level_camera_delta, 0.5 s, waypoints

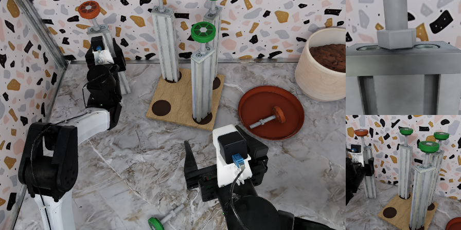R 36 448 214, -26 11 96, 96 -2 27, 86. L -261 606 630, -20 -15 97, 98 1 20, 61. Camera 853, -7 85 52, 100 8 0

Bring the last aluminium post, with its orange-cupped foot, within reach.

R500500500500500500502 L517365451521510496459
